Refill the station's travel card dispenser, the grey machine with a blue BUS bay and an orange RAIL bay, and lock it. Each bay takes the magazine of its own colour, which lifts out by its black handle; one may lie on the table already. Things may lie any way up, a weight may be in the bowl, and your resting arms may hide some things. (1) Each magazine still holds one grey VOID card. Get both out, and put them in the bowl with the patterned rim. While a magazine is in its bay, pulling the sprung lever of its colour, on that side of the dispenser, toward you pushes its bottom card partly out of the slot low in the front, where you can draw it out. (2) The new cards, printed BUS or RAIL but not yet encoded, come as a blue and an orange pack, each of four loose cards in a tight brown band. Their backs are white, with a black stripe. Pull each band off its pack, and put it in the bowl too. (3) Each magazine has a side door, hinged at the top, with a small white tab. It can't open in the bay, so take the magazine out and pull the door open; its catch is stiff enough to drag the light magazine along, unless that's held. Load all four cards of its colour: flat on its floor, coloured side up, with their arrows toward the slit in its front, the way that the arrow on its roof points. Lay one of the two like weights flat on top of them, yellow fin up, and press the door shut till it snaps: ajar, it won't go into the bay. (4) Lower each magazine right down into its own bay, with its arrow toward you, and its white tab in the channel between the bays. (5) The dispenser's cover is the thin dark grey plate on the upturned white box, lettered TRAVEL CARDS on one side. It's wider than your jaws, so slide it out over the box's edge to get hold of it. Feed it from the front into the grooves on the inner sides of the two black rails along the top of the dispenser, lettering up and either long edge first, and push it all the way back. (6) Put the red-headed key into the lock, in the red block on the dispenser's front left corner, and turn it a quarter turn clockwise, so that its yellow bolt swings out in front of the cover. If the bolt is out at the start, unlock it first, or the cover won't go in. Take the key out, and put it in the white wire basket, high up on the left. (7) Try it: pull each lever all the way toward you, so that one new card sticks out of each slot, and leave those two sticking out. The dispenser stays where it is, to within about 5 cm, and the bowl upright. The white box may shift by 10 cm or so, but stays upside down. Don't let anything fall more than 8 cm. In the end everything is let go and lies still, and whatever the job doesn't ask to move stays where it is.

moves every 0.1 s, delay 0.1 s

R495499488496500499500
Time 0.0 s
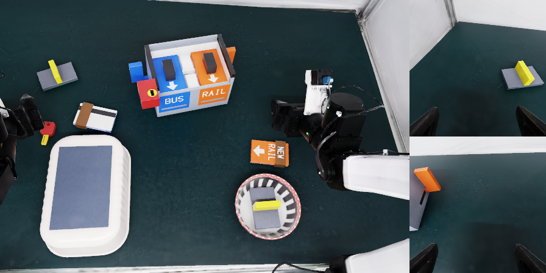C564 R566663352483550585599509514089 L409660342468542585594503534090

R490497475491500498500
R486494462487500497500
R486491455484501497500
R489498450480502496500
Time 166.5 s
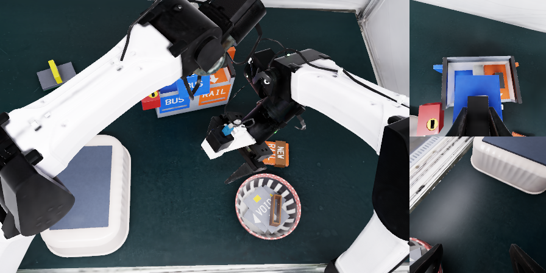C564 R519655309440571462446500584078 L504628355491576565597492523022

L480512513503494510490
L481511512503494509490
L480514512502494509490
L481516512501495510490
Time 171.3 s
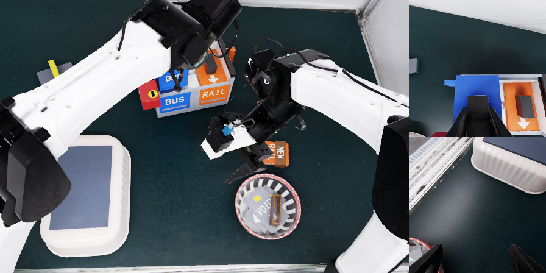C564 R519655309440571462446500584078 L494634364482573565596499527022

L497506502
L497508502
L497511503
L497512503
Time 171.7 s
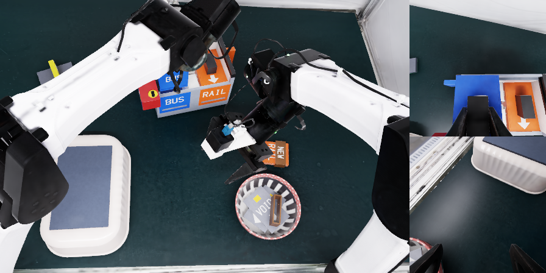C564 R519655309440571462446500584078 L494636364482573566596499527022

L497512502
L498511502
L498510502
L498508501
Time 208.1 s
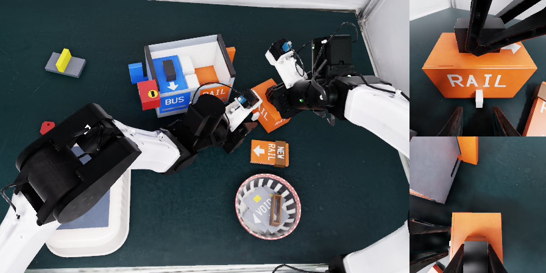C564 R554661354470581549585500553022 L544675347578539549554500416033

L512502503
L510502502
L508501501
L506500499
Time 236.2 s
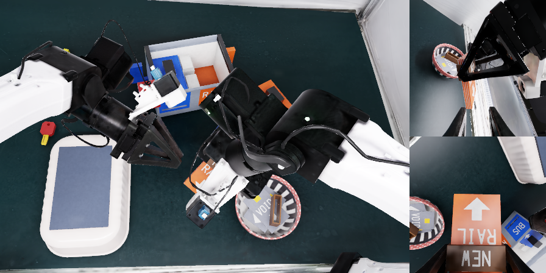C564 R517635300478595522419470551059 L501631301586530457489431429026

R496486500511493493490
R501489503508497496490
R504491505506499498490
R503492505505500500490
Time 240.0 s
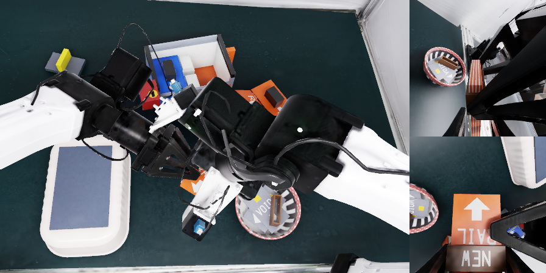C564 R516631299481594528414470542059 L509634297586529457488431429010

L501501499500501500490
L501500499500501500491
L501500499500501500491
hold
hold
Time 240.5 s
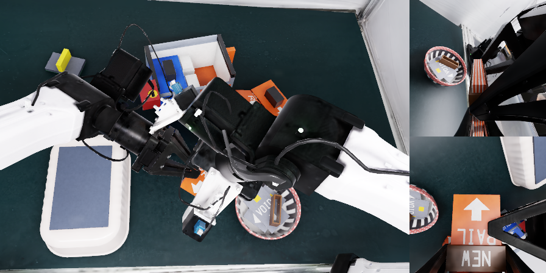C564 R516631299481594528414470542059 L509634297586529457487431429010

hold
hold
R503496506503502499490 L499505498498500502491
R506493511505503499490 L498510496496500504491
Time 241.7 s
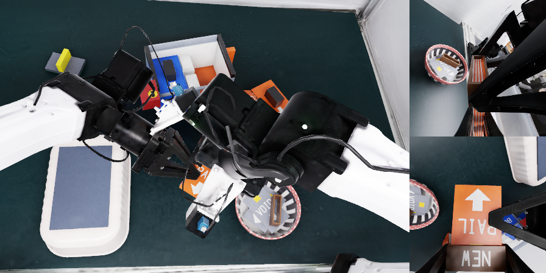C564 R518630301482594530414471541059 L509635296585530457489430429010

R518467536516509499490 L491531486488499515491
R515471533515508500490 L491530486488499514491
R510474527512506501490 L492526487490499512491
R505483513506502501490 L493515495494498507491
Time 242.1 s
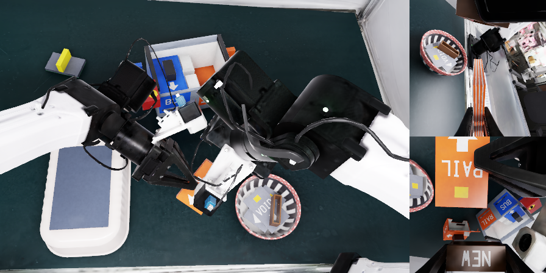C564 R522624309486590541417467544059 L508641292581535453496424436010

R504486509503500501490 L496507501497498504491
R505487508 L498503503
R504489506 L499501503
R502491503 L500500502
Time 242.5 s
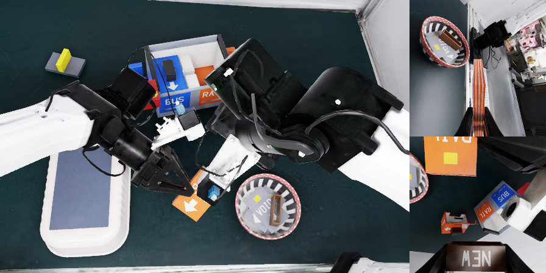C564 R523621312486589544417465544059 L507643292580537453499422438010

R500494501
R500494500 L501498502
R500495500 L500499502
R500495500 L501498502
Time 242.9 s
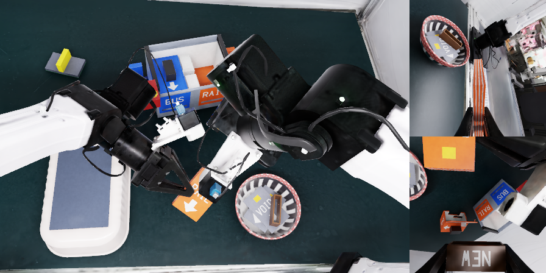C564 R523621312486589544417465544059 L507643292580537453499422438010

R500496500 L501499501
L501498501
hold
hold
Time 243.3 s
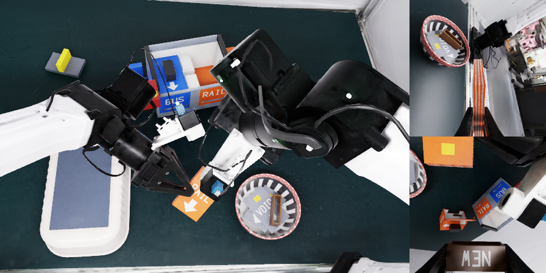C564 R524619313486588545417465543059 L507643292580537453499421438010

hold
hold
L498494507495494499491
L495489513490488499491
L493484518486483499491
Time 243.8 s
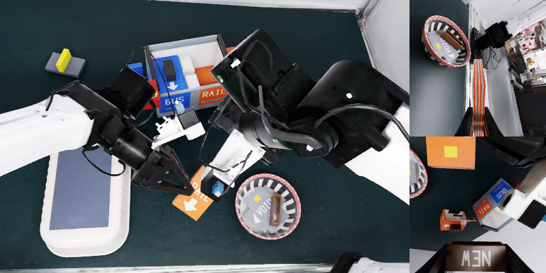C564 R524619312486589544417465543059 L506644294582536455504419442010

L494477518485481497491
L497469518486481495491
L498468518486481495491
L498468520486481495491
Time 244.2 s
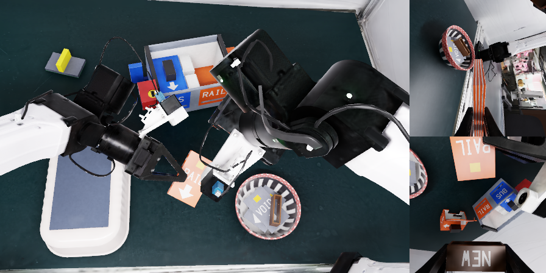C564 R524619312485589544417465543059 L503641299590530468515410458010

L497469521485480495491
L497470522485480496491
L496470522486479496491
L496470524487479497491
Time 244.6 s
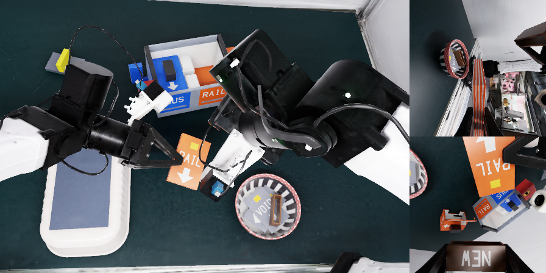C564 R524619312486589544417465543059 L501635304595524481520404480010

L495471524487478497491
R505510493494504504490 L496473524489479497491
R510521487487508507490 L496476521490480498491
R515531480481512510490 L497482515495485498491
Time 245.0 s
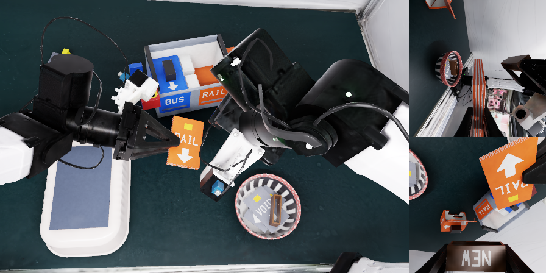C564 R525621312485590541419465547059 L500630310597522495522402500010

R516535473478514512490 L498486511499490498491
R514533470477514514490 L499489507503494498491
R512531469477514516490 L499491505504496498491
R511531469476514516490 L499491504505496498491
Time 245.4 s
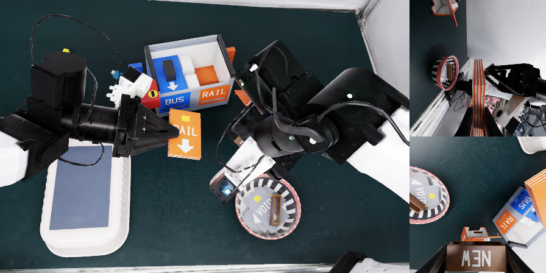C564 R532633306482596522431472566059 L500629312598522499522403506010

R510532469476514517490 L499491504506497498491
R508531470476514517490 L499491503506497498491
R508531469476514517490 L499492502505498499491
R507530469477514517490 L500496501503499499491
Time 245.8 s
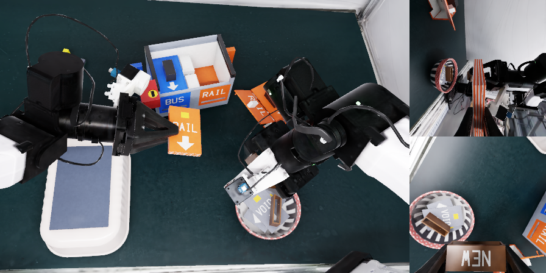C564 R538643299472596502446483583059 L499626312598520503520402503010

R507530469477513518490
R505526472479512517490 L500502500
R503521475481510515490 L500503500
R497511481488504512490 L500502500
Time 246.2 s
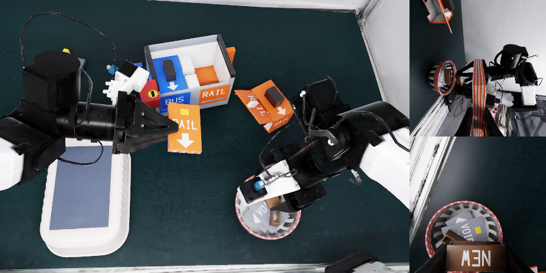C564 R543653293460591488463495593059 L499626313598520504520402501010

R495506486493501508490 L500502500
R494502489496499506490 L500502500
R496503490496499504490 L500502500
R497503489496499503490 L500502500
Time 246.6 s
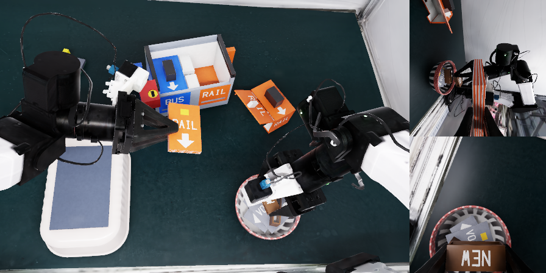C564 R542653292455588486464496593059 L499626313598520504520402501010

R498503489496499502490
R499503491496500502490 L500502500
R499501494 L500502500
R499500496 L500502500
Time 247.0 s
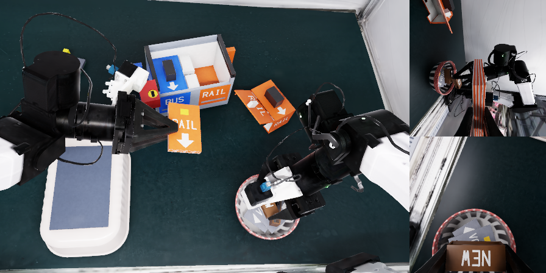C564 R542654290453587483464498593059 L499626313598520504520402501010

R500499497 L500502499
R501500498
R501500498
hold
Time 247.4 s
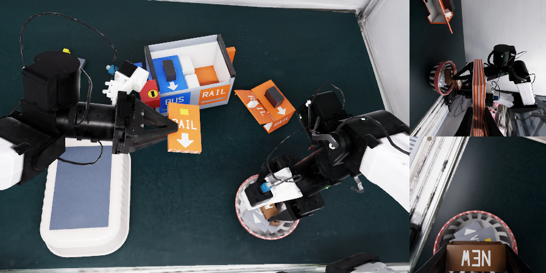C564 R542654290453586483464499593059 L499626313598520504520402501010

hold
hold
hold
hold
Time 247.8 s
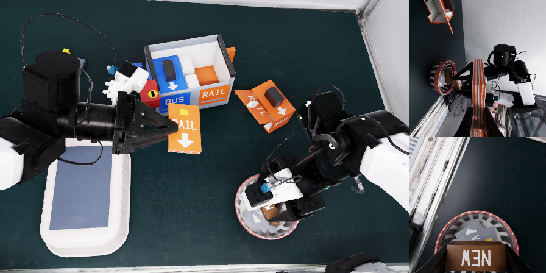C564 R542654290453586482464500593059 L499626313598520504520402502010

R500510500
R499520500501499499490
R499519502
R497519507
R497519509503500500490
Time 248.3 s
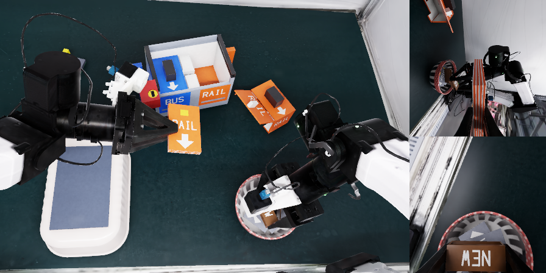C564 R542659288453586481464501593059 L499626313598520504520402502010

R497521508
R497518507
R496512508504499500490
R496510508504499500490
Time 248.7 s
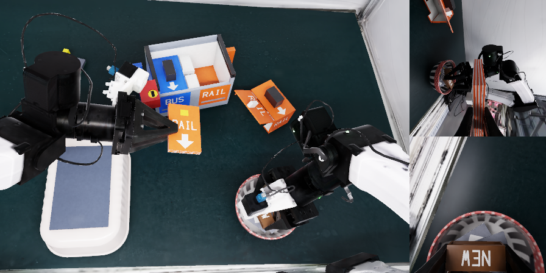C564 R542664288453586480464502593059 L499626313598520504520402502010

R497512508503499499490
R499515508503500498490
R501517508503500497490
R502517507504499496490
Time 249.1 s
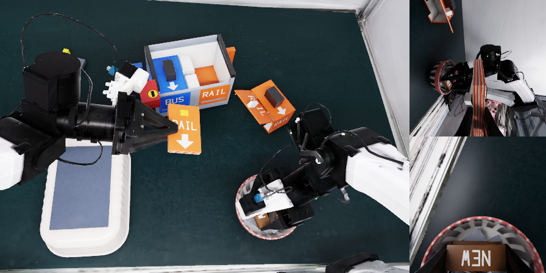C564 R541667288451585480464501593059 L499626313598520504520402502010

R501511508504499497490
R501507508503499498490
R501505506502499498490
R501505505502500498490
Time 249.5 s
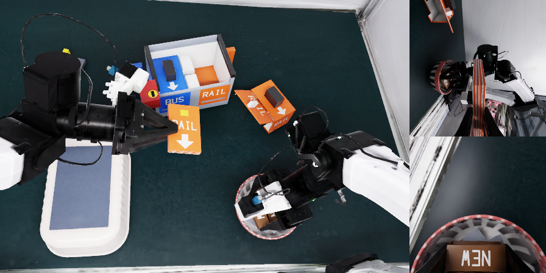C564 R541668288452586481464501593059 L499626313598520504520402502010

R501504505502500498514
R501504505502500498512
R501503504502499498511
R501502503
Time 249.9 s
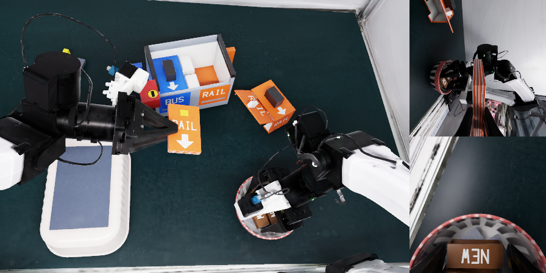C564 R541669289453586482464499593070 L499626313598520504520402502010

R500501502
hold
hold
hold
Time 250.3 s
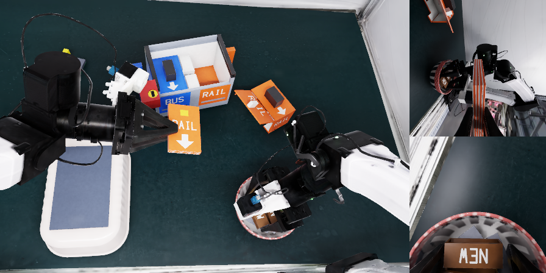C564 R542669289454587482463499593070 L499626313598520504520402502010

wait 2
R505488503 L495497501499505500491
R511476505500501500500 L489495501498510501491
R512460506500502500500 L485491502497515500491
R512449504 L483486501497518500491
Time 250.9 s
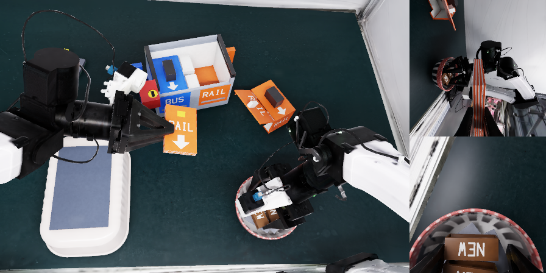C564 R543665292453587484464498593070 L496626314598521498521402503010

R512453513499512501500 L485488495497518499491
R514463523497523502500 L485492490495517499491
R516476533496532503500 L489497485494513499491
R513481540496536504500 L493498486495509499491
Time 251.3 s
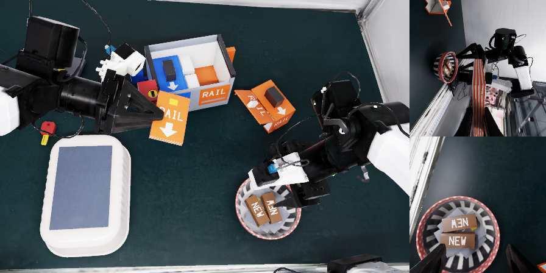C564 R547652301451587495481495598070 L492623316596521484522402500010

R510485544497536505468 L496496487496505499491
R509487549499536506468 L498493491497503498491
R509489550501535506483 L500491496498502498491
R509489552502535506500 L500491498499502497491
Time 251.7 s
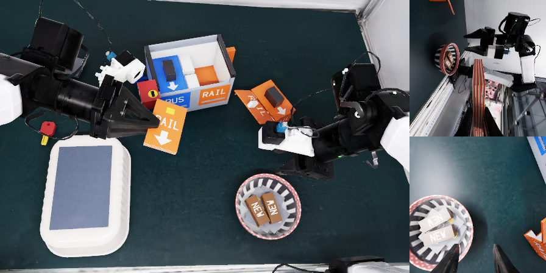C564 R551650312450586508515499599039 L491625313596522480522403502010

R510491554504535506500 L500492499
R512492556504536505500 L500495499
R514494557505537504500
R514495559505537504500
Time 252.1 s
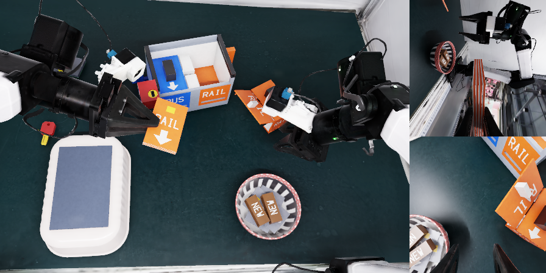C564 R552650325453585523545501589039 L492622313596519479520402502010

R515496562506538504500
R516497564507539503500
R516497560507536503500
R513495554508531503500
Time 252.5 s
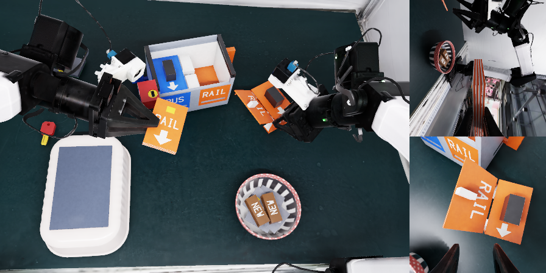C564 R556654339463585538573502568039 L491622313596519479520402502010

R510490540508522502500
R506487529508513501500
R504486520508507501500
R502487517507504501500
